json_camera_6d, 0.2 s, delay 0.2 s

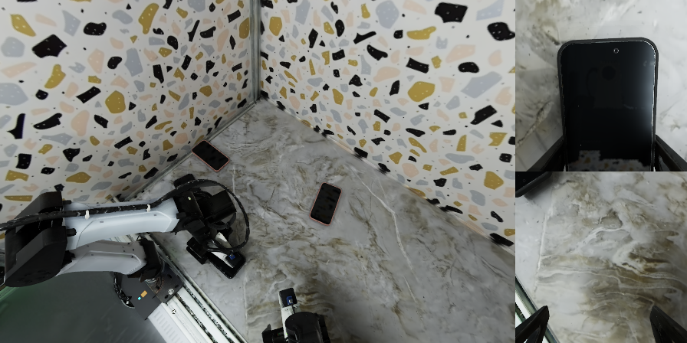R 77 369 576, -11 8 99, 97 -21 12, 93. L -122 232 713, 18 66 73, -63 64 -43, 74. Camera 769, 0 -51 -86
{"right": {"position": [0.077, 0.369, 0.576], "rotation": [-0.217, -0.975, 0.052, 0.970, -0.210, 0.124], "gripper": 0.093}, "left": {"position": [-0.122, 0.232, 0.713], "rotation": [0.752, 0.385, -0.535, -0.634, 0.643, -0.430], "gripper": 0.074}}

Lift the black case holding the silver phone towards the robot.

{"right": {"position": [0.077, 0.369, 0.576], "rotation": [-0.217, -0.975, 0.054, 0.970, -0.209, 0.123], "gripper": 0.093}, "left": {"position": [-0.116, 0.254, 0.713], "rotation": [0.563, 0.478, -0.674, -0.806, 0.499, -0.320], "gripper": 0.060}}
